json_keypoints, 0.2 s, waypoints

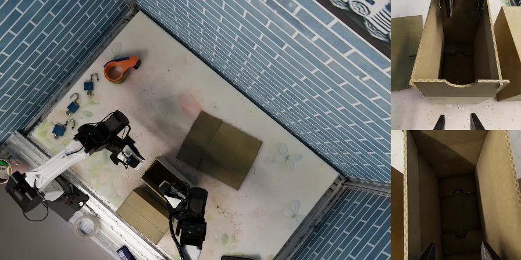R 289 -55 168, 4 57 -82, 99 -12 -3, 43. L 302 120 177, 0 -79 -62, -100 0 0, 24. Camera 445 -27 1355, 6 5 -100, 62 -79 0
{"right": {"points": [283.6, -123.1, 266.5, 257.6, -51.4, 168.7, 319.7, -59.0, 166.6]}, "left": {"points": [301.4, 214.8, 250.5, 279.6, 120.1, 176.6, 323.9, 120.3, 176.6]}}

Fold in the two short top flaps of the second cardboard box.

{"right": {"points": [279.5, -123.4, 275.5, 231.3, -48.9, 179.4, 334.8, -58.8, 176.1]}, "left": {"points": [301.4, 214.8, 250.3, 279.8, 120.1, 176.6, 323.5, 120.3, 176.5]}}
